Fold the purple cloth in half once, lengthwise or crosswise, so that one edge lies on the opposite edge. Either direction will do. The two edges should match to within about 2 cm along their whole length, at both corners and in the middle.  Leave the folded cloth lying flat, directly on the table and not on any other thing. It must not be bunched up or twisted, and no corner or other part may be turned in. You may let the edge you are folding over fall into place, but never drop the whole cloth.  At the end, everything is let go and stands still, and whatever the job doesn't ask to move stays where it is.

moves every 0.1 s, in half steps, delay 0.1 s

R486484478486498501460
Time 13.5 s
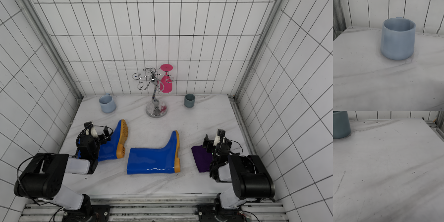C549 R569697375512529595599499488093 L403690379478524595597497524093

R474466457472498498460
R465452439460498499460
R462470431446498497476
R470512418428502496486
R475536407419504494500
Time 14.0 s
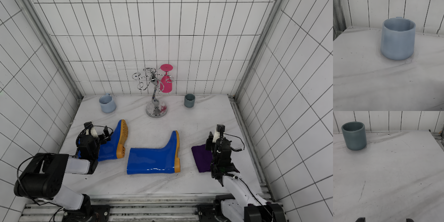C549 R560680369506537593600499494030 L403690379478524595597497524093

R479534399420506491500
R481520398425506492500
R482508400433506492500
R486502402437506491500
R498508422451508491500
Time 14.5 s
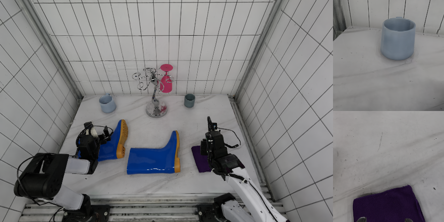C549 R552679356504567574600496498030 L403690379478524595597497524093

R503510429457508492500
R501508433461508491500
R494498440465506493500
R498492457476506495500
R505494462479508495500
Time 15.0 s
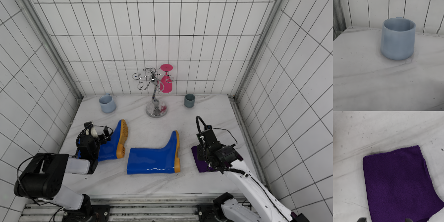C549 R548680345505583555600493500030 L403690379478524595597497524093

R504496465481506494500
R497494468482504496500
R496492471485502496500
R497492472486502498500
R497492475486502498500
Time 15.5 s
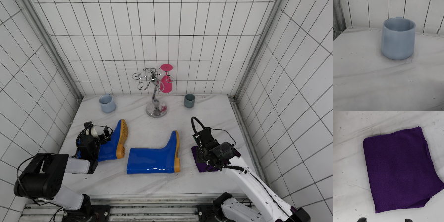C549 R547679340508588546600491500030 L403690379478524595597497524093

R494492475486502498500
R495492479489502498500
R500494483492502499500
R503494488494502499500
R503492490
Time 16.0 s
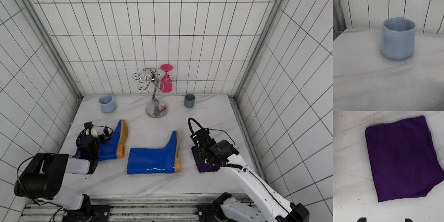C549 R546679338508591541600491500030 L403690379478524595597497524093

R503492493
R503490493
R501490494
R502490496
R502490496
R501492494
R502492496
R502492496
R502492496
R502492496
R502492496
R502492496
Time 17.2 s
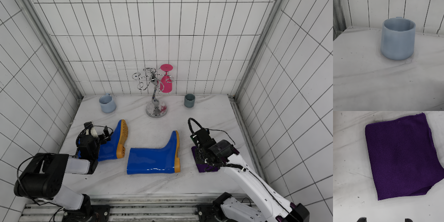C549 R546679337508591541600491500030 L403690379478524595597497524093

R502496496
R502498496
hold
hold
hold
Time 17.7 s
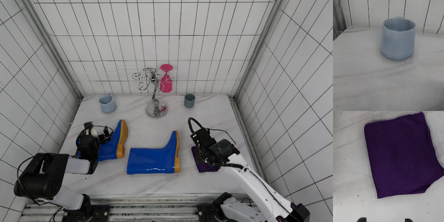C549 R546679337508591540600491500030 L403690379478524595597497524093

hold
R495526511499496491500
R490552524498492484500
R489576535499488478500
R494564529502490482500
R495562534503488480500
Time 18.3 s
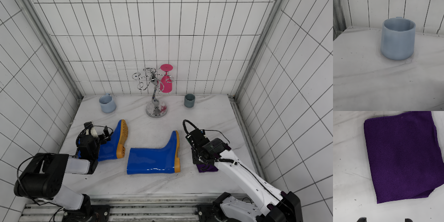C549 R544688339514592535599483504030 L403690379478524595597497524093

R490560541506486481500
R492576543502486476500
R496562532503488480500
R496550532507488483500
R498540531508488484500
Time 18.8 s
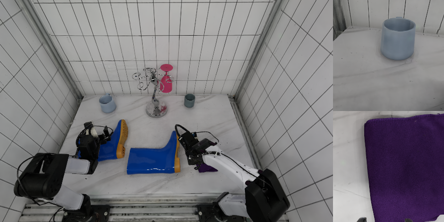C549 R542698344520591535596475511030 L403690379478524595597497524093

R499542526505490484500
R504542519504490485500
R506534515502492486500
R507528513503494488500
R507526510502494489500
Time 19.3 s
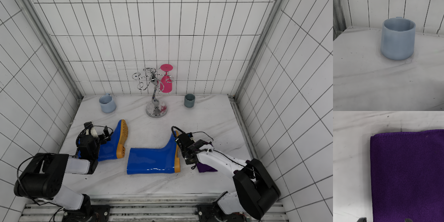C549 R541705348523590538594469515030 L403690379478524595597497524093

R507524507502494489500
R509526506501494487500
R511528505499494486500
R511522502499496488500
R512516499500496490500
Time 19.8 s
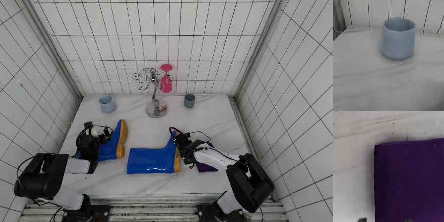C549 R540708351525589539593466517030 L403690379478524595597497524093

R512510496500496493500
R514510495500498493500
R515512494499498491500
R514512492499498491500
R515510494499498491500
R515510494499498491500
R515510494499498491500
R515512494499498491500
R515512494499498491500
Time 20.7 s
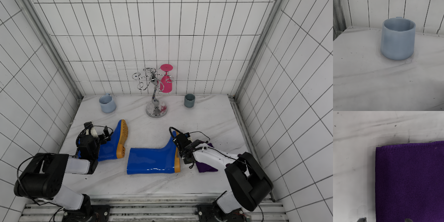C549 R540708351526588539592466517030 L403690379478524595597497524093

R513510493500498493500
R511508495501498494500
R509508496
R509506496
R508504497
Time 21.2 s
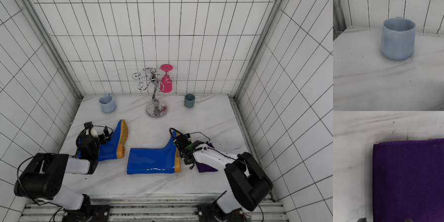C549 R540709351527588539592465517030 L403690379478524595597497524093

R508506497
R508506497
R508506497
R509506496
R508506494
R506504495
R506502498
R506502498
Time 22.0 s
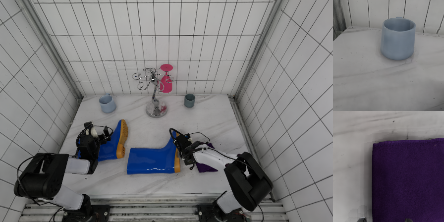C549 R540709350527588540592464518030 L403690379478524595597497524093

R506502498
R506502498
R505506494
R507510490499498498500
R505512486499496498500
R502510489
R499508496
R497510500
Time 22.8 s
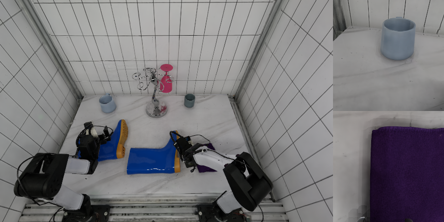C549 R542712348528588538590462520030 L403690379478524595597497524093

R497512502
R497514502
R497516502
R498520501
R500522500
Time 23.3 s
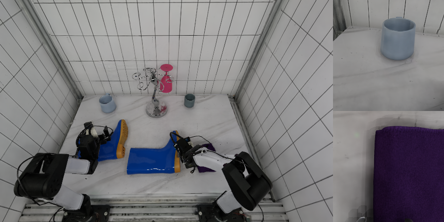C549 R542714348527588540591463519030 L403690379478524595597497524093

R499522498
R499524498
R499530496
R500500500500500500500
R500500500500500500500
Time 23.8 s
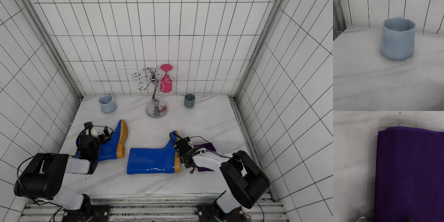C549 R541715350528586543591461518030 L403690379478524595597497524093

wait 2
R502496489493500500500
R502490482488498501500
R501488484490498503500
R499490488492498503500
R495490494494500505500
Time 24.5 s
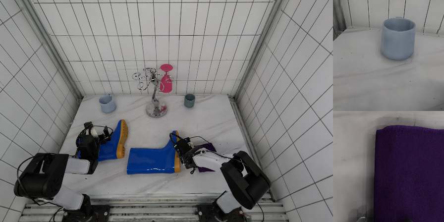C549 R542715349529587541590461520030 L403690379478524595597497524093

R493492497496500505500
R493492500
R491492501
R491492501
R492492503
R492492503
R491490501499500506500
R491490501
R492492503
R492490503499500506500
R492490503499500506500
R492490503499500506500
R491490504499500506500
R491490504499500506500
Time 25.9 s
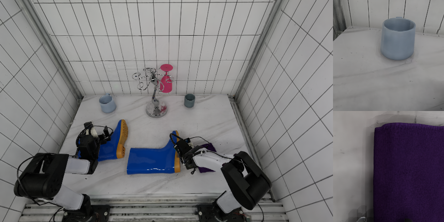C549 R542715348529587539590461521030 L403690379478524595597497524093

R492492503499500506500
R492494503
R492494503
R492492503
R494494502
R494492505
R494492505
R494492505
R492494503
R492494503
R495494504
R495494504
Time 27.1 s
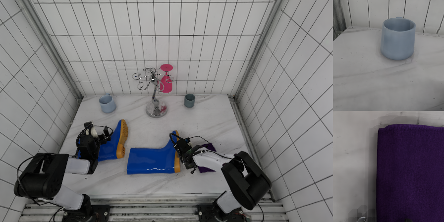C549 R542714348528588539590462521030 L403690379478524595597497524093

R495494504
R495494504
R495494504
R495494504
R495494504
R497494502
R495494504
R495496504
R497498502
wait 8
R498498501
R500496500
hold
hold
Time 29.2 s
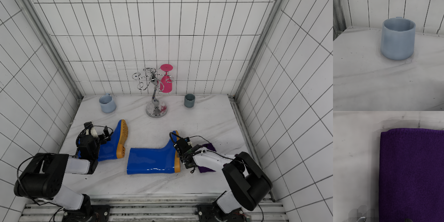C549 R541713348527588539591463521030 L403690379478524595597497524093

hold
hold
hold
R500502500500500500470
R500502500500500500470
R500502500500500500490
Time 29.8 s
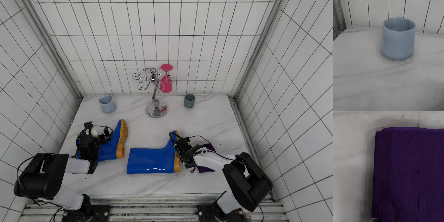C549 R541713348527588539590463521009 L403690379478524595597497524093

R500500500500500500492
R500500500500500500492
R500502500500500500492
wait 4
R514474502498500514492
R528446504494500526492
R540428508492500540492
R541432505488496545492
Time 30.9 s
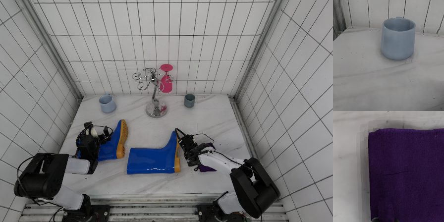C549 R546706350518590539595474517008 L403690379478524595597497524093

R540454501482490547492
R538468497481484548492
R538486497482482553492
R536496501485480555492
R524508502488478558492
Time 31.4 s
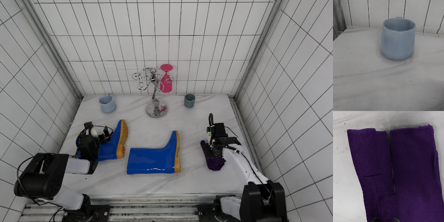C549 R560699352495594533599501513008 L403690379478524595597497524093

R511520505491478559492
R499518506493478562492
R496510505496482562492
R499494508497484561492
R499484508497486561492
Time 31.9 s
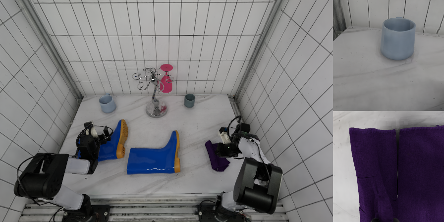C549 R568703353464590524593534513008 L403690379478524595597497524093

R502482506497488561492
R501484502495490561492
R502492496495492558492
R498494494494492554492
R489494491496494542492
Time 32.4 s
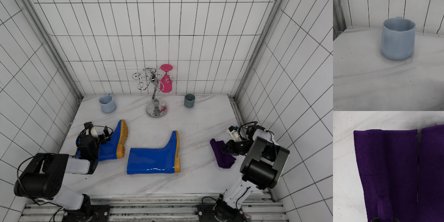C549 R575703356436574520577562514008 L403690379478524595597497524093

R487496492496496535492
R487496492497496530492
R492500496496498528492
R494502495496500525492
R491502494497502520492
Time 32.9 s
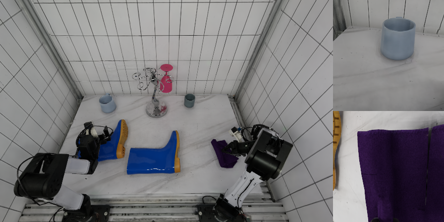C549 R577704357428567518570570516009 L403690379478524595597497524093

R491504494498502514492
R489504495497502512492
R489504495497502512492
R489504495497502512492
R489504495497502512492
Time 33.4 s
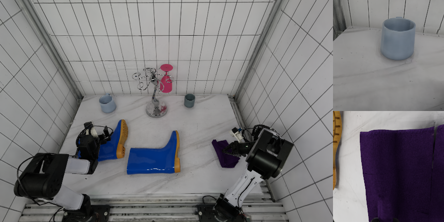C549 R577704356427566518569571516009 L403690379478524595597497524093

R489502495497502512492
R489502495497502512492
R489500495495502511492
R490498497497502510492
R490498497497502510492
R490498497497502510492
R490498497497502510492
R490498497497502510492
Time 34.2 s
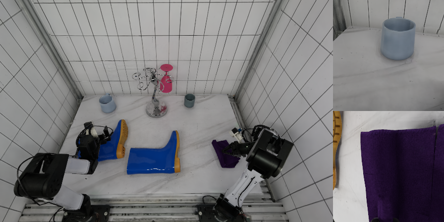C549 R577705356426565518568572516009 L403690379478524595597497524093

R492498496497502510492
R494496495497502507492
R495498496
R495498496
R495498496
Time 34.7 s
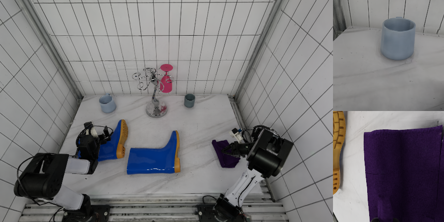C549 R576705356425563518565574515009 L403690379478524595597497524093

R496498495
R496498495
R496498495
R496498495
R496498495
R498500497
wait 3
R496490498502500489492
R493478497504500475492
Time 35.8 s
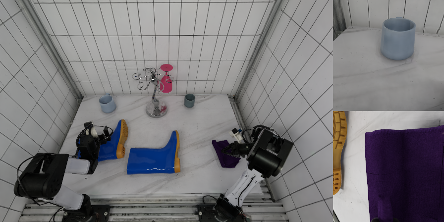C549 R576705356424563518565575515009 L403690379478524595597497524093

R493468497507500463492
R497462502512500452492
R488464501511500447492
R480468497510502446492
R474468499509504444492
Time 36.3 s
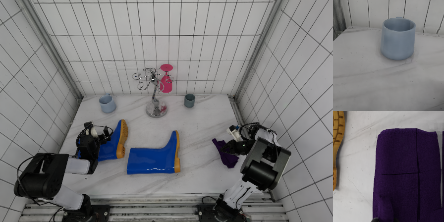C549 R571696354439577521579557520009 L403690379478524595597497524093

R476466500509506441492
R478480504510508446492
R478494504509512451492
R479504505510514456492
R477504509513514456492
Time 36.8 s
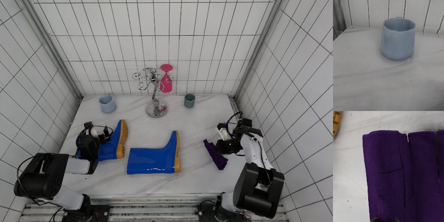C549 R561692351459589522590535525009 L403690379478524595597497524093

R475512513516514451492
R473522517521514448492
R471530518526516444492
R475532523528518443492
R478534531532522449492
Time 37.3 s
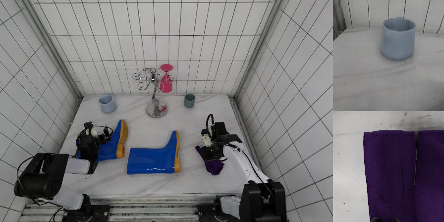C549 R549699345484597520595510531009 L403690379478524595597497524093

R481532538534522458492
R487532539533522467492
R488524541532520472492
R493508542532518482492
R496504542529516489492
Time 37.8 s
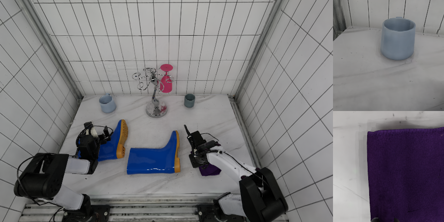C549 R543709343507596526594485530009 L403690379478524595597497524093

R497504540527514490492
R496508535523512491492
R493508532521510492492
R496506532523510494492
R495504531523508494492
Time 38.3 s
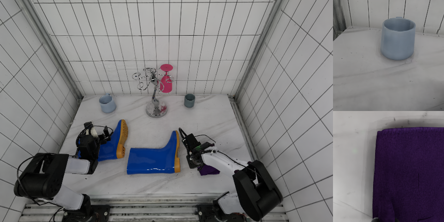C549 R542712344512595528594480527009 L403690379478524595597497524093

R494504529523506494492
R494504529521506495492
R496500528520506498492
R496496528520506498492
R497494527519506499492
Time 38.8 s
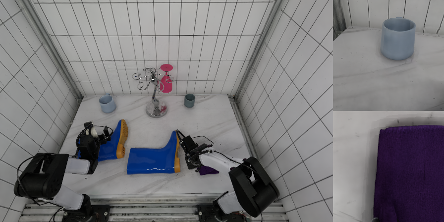C549 R541714345515594530594477525009 L403690379478524595597497524093

R498494524518506497492
R499494523516506498492
R499494523516504498492
R499492523516504498492
R499492523516504498492
R499492523516504498492
R499492523516504498492
R499492523516504498492
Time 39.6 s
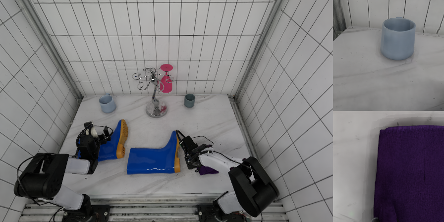C549 R541714345515594531594477525009 L403690379478524595597497524093

R500492520513504498492
R499494516512504499492
R498494511507502500492
R499496508
R499496506
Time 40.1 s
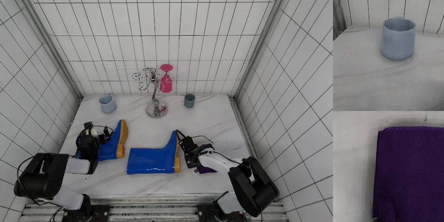C549 R541714347516592535594475523009 L403690379478524595597497524093

R499496506
R499496506
R499496506
R499496506
R499496506
R498498504
R500498503
hold
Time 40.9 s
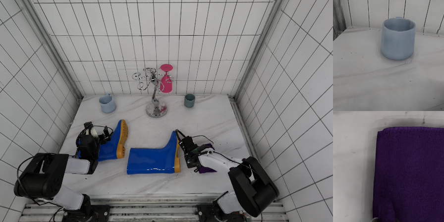C549 R541714347516592536594475522009 L403690379478524595597497524093

hold
R500474503500502500522
R500448503500502500522
R507412490500500507516
R516384478501500514500
R526376461497500517500
R531382448490498517500
